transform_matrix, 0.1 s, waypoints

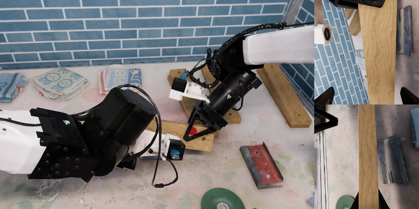R 295 -96 97, -29 65 -71, 88 -11 -46, 18. L 267 28 154, 82 -23 -52, -49 20 -85, 93. Camera -124 1 561, 75 -4 -66, -3 -100 3
right matrix: 0.377 0.879 -0.292 0.295 0.756 -0.110 0.645 -0.096 0.535 -0.464 -0.706 0.097; gripper: 0.018
left matrix: -0.297 -0.486 0.822 0.267 -0.953 0.201 -0.226 0.028 -0.056 -0.851 -0.523 0.154; gripper: 0.093

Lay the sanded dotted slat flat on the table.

right matrix: 0.375 0.876 -0.303 0.294 0.700 -0.053 0.712 -0.081 0.608 -0.479 -0.633 0.124; gripper: 0.000
left matrix: -0.285 -0.480 0.829 0.271 -0.957 0.191 -0.218 0.028 -0.054 -0.856 -0.514 0.156
